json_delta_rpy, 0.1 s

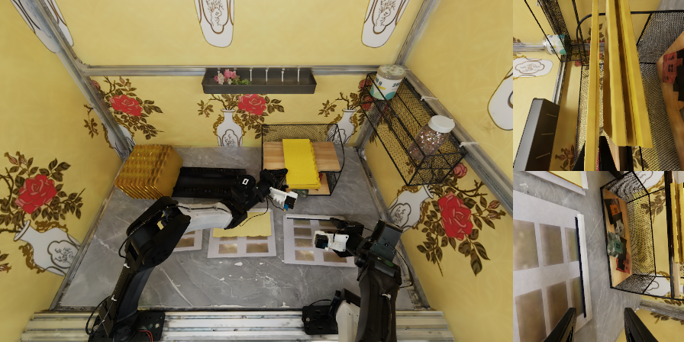R 241 -324 120, 78 31 -54, 60 -14 78, 43. L 421 -179 188, 64 -77 2, 3 -1 -100, 4. Camera -76 -70 799, 64 -1 -77, -3 -100 -1

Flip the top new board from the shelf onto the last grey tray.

{"right": {"grip": 0.50}, "left": {"position": {"x": -8.6, "y": 1.7, "z": 5.4}, "rotation": {"roll": -0.1, "pitch": -0.2, "yaw": -0.1}, "grip": 0.00}}
